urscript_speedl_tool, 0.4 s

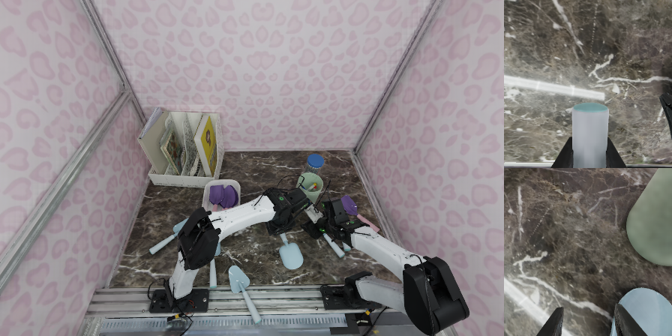R 239 833 387, -38 80 45, 78 2 63, 40. L 118 784 337, 16 98 8, 94 -18 30, 23. Camera 894, 1 77 64, 100 -1 0

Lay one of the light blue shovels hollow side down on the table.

speedl(in_tool([-0.093, 0.051, -0.049, -0.13, -0.60, 0.16]), a=5) # right
rq_move(144) # right
speedl(in_tool([-0.043, 0.025, 0.089, 0.17, 0.45, 0.50]), a=5) # left
rq_move(255) # left
